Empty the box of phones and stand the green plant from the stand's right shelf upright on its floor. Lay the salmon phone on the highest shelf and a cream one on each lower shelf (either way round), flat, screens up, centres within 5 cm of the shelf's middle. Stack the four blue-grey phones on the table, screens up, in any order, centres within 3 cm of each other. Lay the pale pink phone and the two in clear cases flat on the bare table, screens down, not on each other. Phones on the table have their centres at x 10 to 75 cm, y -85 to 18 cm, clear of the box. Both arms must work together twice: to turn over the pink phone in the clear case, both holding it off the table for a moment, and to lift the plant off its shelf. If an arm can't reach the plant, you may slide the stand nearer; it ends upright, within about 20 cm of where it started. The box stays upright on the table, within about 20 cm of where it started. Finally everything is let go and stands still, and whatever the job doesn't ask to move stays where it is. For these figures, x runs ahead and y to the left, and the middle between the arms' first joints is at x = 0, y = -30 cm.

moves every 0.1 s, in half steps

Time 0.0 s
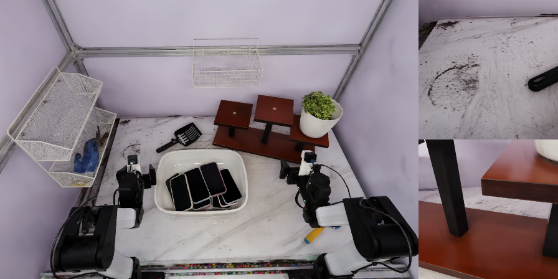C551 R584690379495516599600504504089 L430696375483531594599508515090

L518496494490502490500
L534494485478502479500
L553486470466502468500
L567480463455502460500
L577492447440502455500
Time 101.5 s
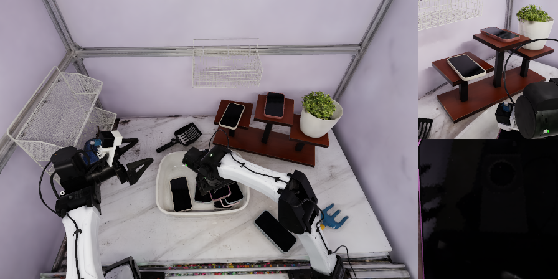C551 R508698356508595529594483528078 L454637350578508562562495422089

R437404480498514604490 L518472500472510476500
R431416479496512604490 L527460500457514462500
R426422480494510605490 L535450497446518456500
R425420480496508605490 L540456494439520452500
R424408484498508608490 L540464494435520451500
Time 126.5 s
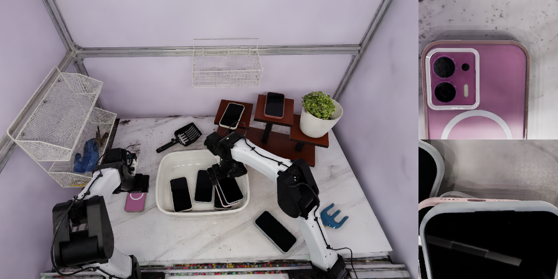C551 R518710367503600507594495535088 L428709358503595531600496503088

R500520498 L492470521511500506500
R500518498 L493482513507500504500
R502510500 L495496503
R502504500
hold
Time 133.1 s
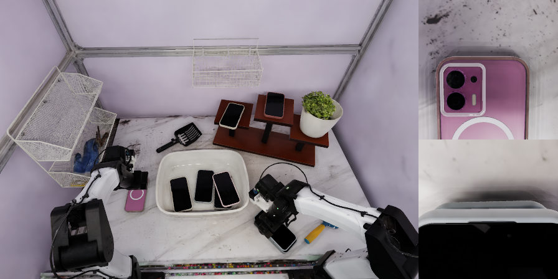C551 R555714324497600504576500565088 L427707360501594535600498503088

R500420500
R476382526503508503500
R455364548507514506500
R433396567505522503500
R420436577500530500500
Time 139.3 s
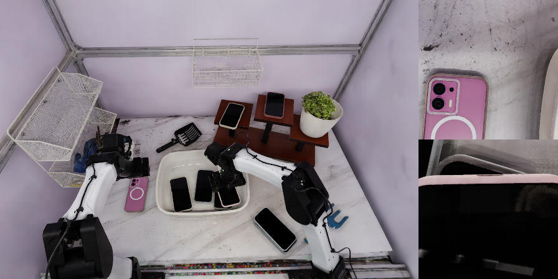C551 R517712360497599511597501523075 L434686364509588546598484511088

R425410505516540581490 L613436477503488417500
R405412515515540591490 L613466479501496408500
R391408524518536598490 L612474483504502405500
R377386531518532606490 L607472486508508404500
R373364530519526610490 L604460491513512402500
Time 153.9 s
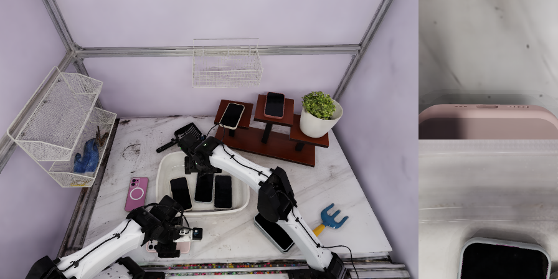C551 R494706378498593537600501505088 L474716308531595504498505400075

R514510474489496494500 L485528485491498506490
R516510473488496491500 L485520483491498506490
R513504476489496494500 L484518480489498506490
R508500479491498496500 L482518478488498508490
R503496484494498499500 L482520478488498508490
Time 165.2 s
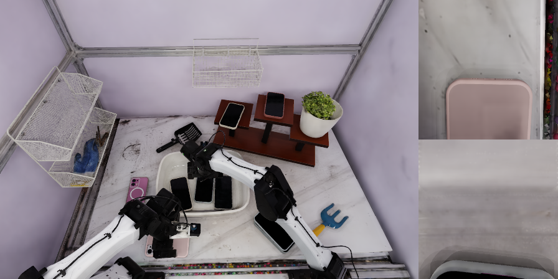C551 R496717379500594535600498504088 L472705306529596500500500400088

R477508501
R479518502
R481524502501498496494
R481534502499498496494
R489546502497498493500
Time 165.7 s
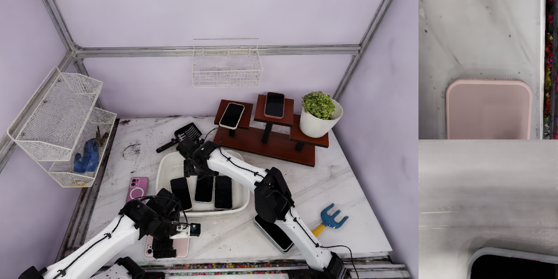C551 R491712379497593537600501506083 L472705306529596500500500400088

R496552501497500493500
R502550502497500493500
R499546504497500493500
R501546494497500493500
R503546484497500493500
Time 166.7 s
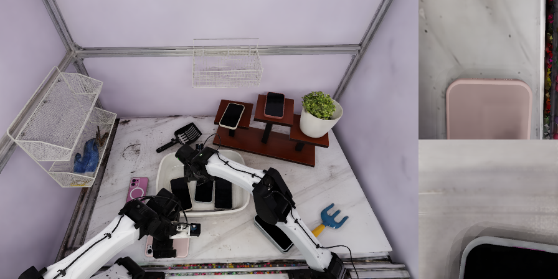C551 R492717376499592538600498507083 L472705306529596500500500400088

R503516486
R503516486
R503516486
R503516486
R501516488
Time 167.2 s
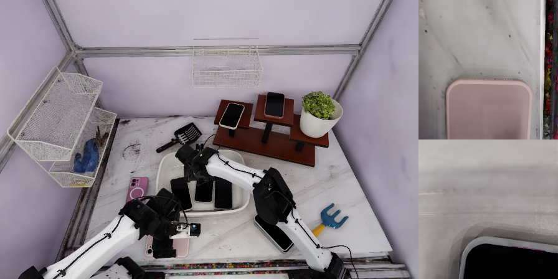C551 R492716376499592539600498506083 L472705306529596500500500400088

R501516488
R500516490
R500514490
R500514490
R500514490
R500514490
R500514490
R502514490
R502514490
R502514490
R502512490
R500512490
R500512490
R503500495496500499506
R507486497496500499506
R516484510497504497500
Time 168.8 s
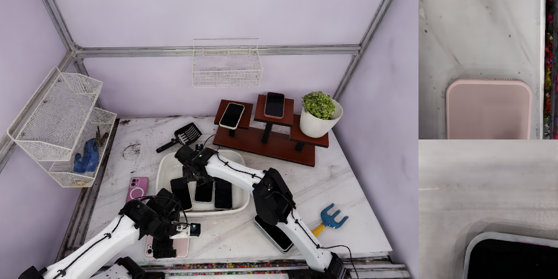C551 R492716374499593537600499506088 L472705306529596500500500400088

R525482526498508498500
R531480547504512499500
R533480566513514499500
R529480565515512499500
R527480565516510499500
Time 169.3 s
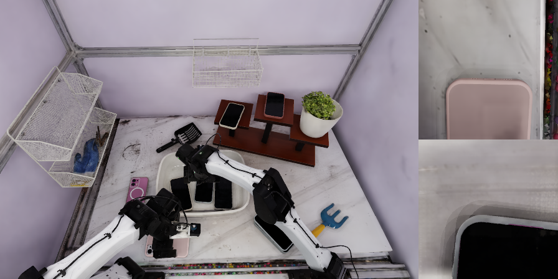C551 R493717373500595530600499504088 L472705306529596500500500400088

R524488562519508498500
R522498560519506498500
R522506560519506498500
R524516558519506498500
R524514558519506498500
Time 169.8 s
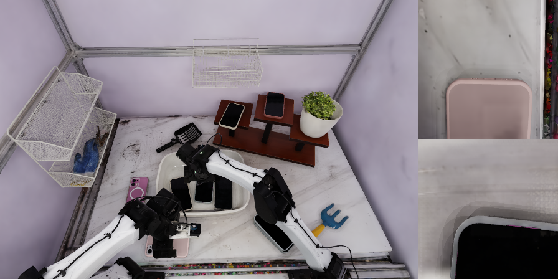C551 R493716373499595531600500503088 L472705306529596500500500400088

R524514558517506495500
R524516558517506495500
R524514558515506495500
R524516558515506495500
R524516558515506495500
R524514558515506495500
R522516558515506495500
R522514558515506495500
R524514558515506495500
R524516558515506495500
R524514558515506495500
R524516558515506495500
R500500500500500500500
hold
R503500507
R506500511
R506486511506504499500
R506470511511506496500
R506458511515508495500
R507444514519510496500
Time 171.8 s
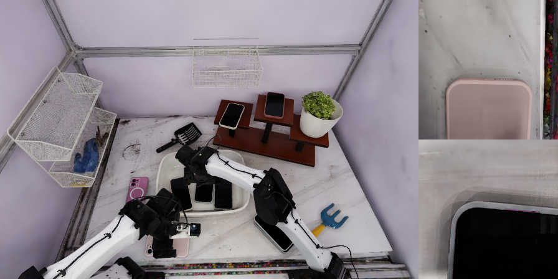C551 R493717370501596529600498502088 L472705306529596500500500400088

R504444528523508499500
R505444544524506501500
R512444570526506503500
R518446590527504506500
R519448602527504506500
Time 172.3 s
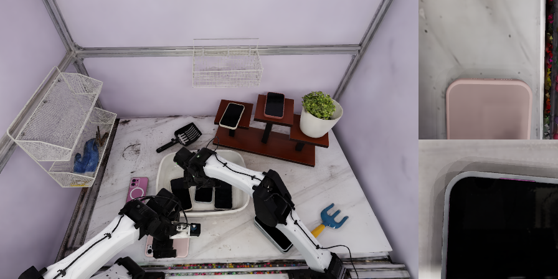C551 R494716367504596527600496501088 L472705306529596500500500400088

R524456609527504506500
R518458598528502504500
R512462578526500503500
R502460566526498503500
R497458561526498503500
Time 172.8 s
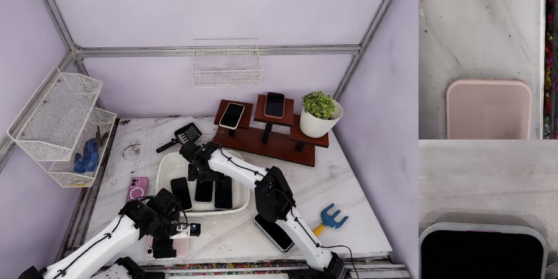C551 R498716374504596528600496498088 L472705306529596500500500400088

R497458561526498503500
R497458561526500503500
R499462555524500503500
R501472541520502502500
R508486528513502499500
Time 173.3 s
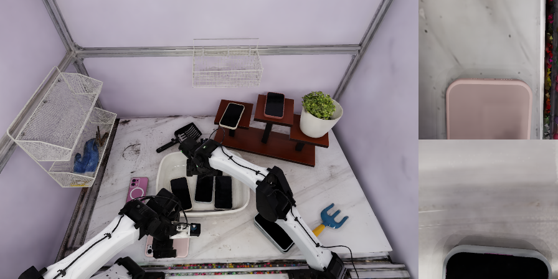C551 R496712379501593536600499500088 L472705306529596500500500400088

R507490516509502498500
R505494505
R500496500
R501496496
R499498496
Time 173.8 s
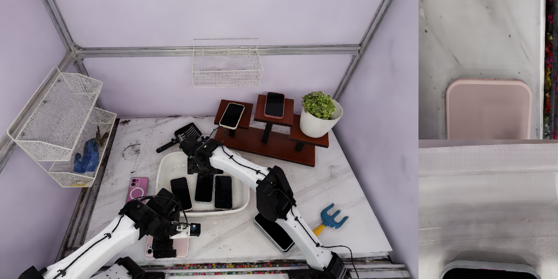C551 R497711381503592539600497500088 L472705306529596500500500400088

R499498496
R501498496
R501498496
R501498496
R498494498
R498494500
R498494500
R498508498
R497522497
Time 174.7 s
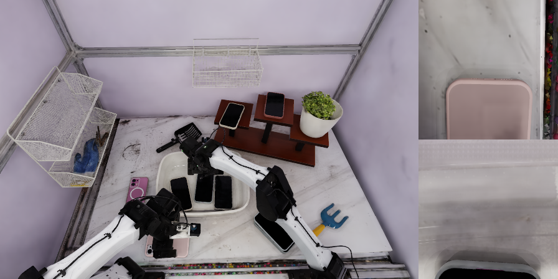C551 R498713381504592538600496500088 L472705306529596500500500400088

R498526498
R493518503
R491512506503500507500
R491512506503500507500
R493508505
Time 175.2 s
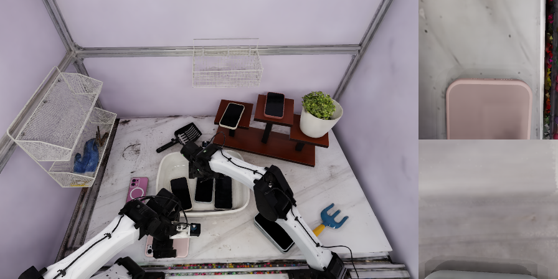C551 R498719380504593538600496500088 L472705306529596500500500400088

R491502502
R494496501
R494498499
R496496499
R494496499
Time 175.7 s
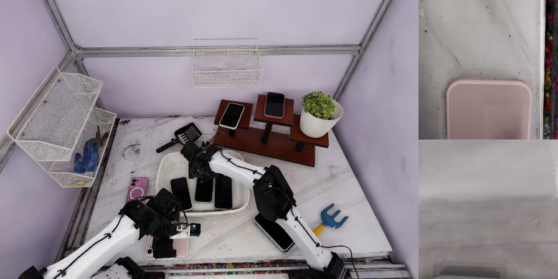C551 R498719381504592538600496500088 L472705306529596500500500400088

R496496499
R497496497
R497496497
R497496497
R498496500
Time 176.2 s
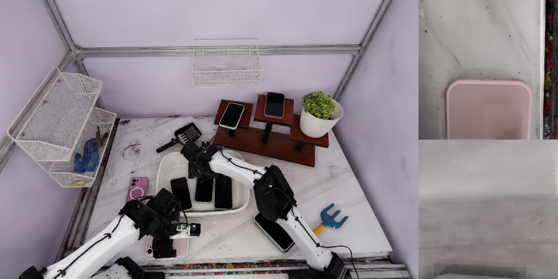C551 R497719380502592538600497500088 L472705306529596500500500400088

hold
hold
R500498500500500500475
R500498500500500500475
R500496500500502500486
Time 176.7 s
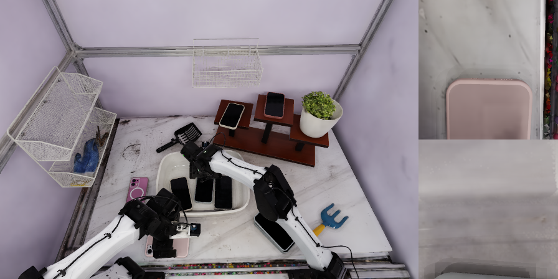C551 R497719380502593538600498500076 L472705306529596500500500400088

R502498500500502498488
R502496502500502498488
R502496502500502498488
R491494502502494498490
R479494504502486498490
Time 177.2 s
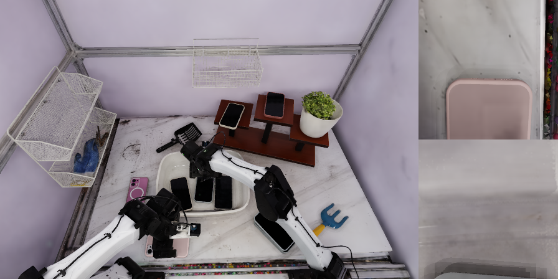C551 R497718380502593537600498500076 L472705306529596500500500400088

R470496506502480500490
R464500505502474500490
R462520498498472498490
R463538492497470495490
R469540493497478495490
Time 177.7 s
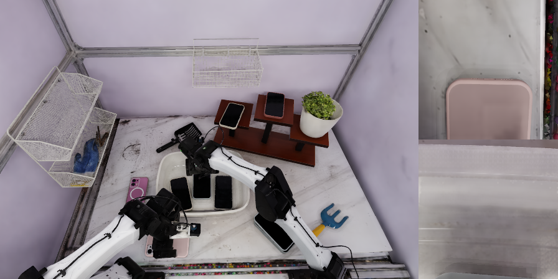C551 R492713381496592539599500511076 L472705306529596500500500400088

R479540493497484495490
R484534499499490496490
R488530499498492498490
R488530499498494498490
R490532498498494498490
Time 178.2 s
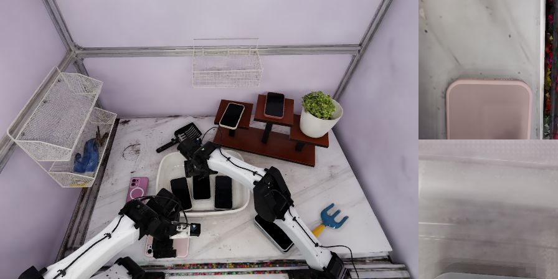C551 R491715381495592538599499515076 L472705306529596500500500400088

R490528498
R492518498
R494508501
hold
hold
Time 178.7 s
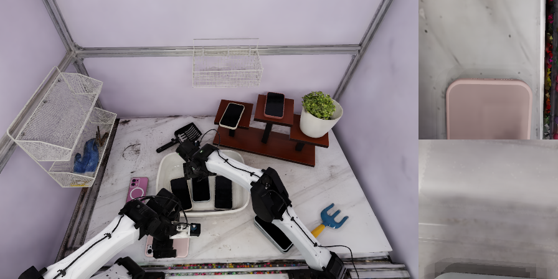C551 R490718381495592538598498517076 L472705306529596500500500400088

hold
hold
hold
R502502498500500498514
R502502498500500500510
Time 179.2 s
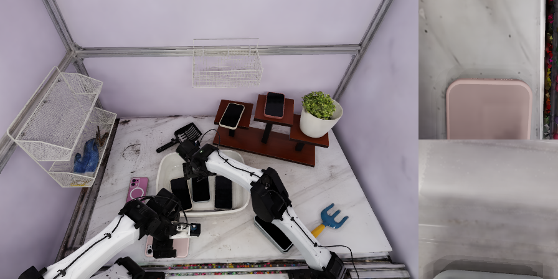C551 R490718381495592538598499517082 L472705306529596500500500400088

R502502498500500500507
R504502499
R505502497
R505500497
R505500485498504498500
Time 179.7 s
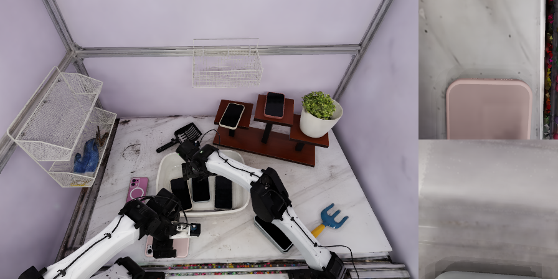C551 R490719381495592538598498517086 L472705306529596500500500400088

R506498473498508498500
R504490464500512500500
R506488454500512500500
R504488462500510500500
R505488478500508498500
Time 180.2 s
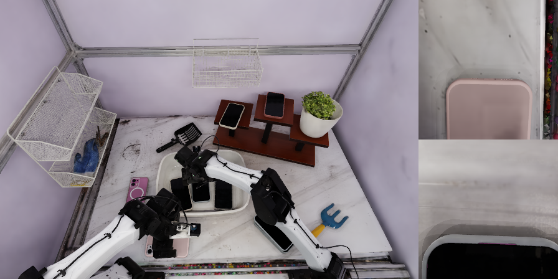C551 R490719375496593538599498513086 L472705306529596500500500400088

R506488493500506498500
R507488497
R507488497
R507488497
R506488499
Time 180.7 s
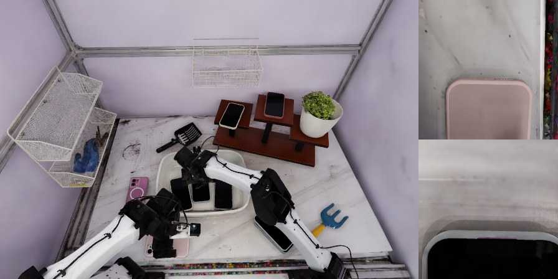C551 R490719374497593537599498512086 L472705306529596500500500400088

R504488499
R502488500
R499488504
R497490503
R495490505
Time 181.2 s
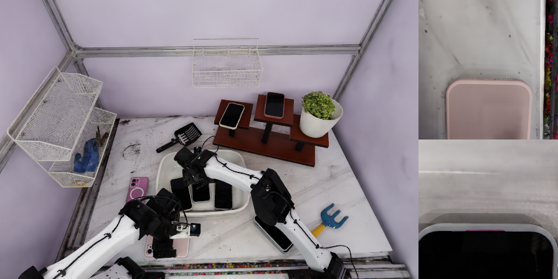C551 R491719374500593537599496511086 L472705306529596500500500400088

R493490505
R493492505
R493492505
R495494503
R495494503
R495496503
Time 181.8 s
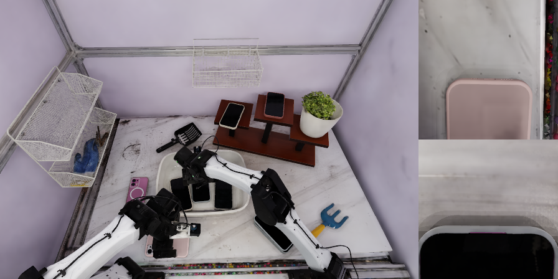C551 R491719374499593537599497511086 L472705306529596500500500400088

R498496502
R498496502
R498496500
hold
hold
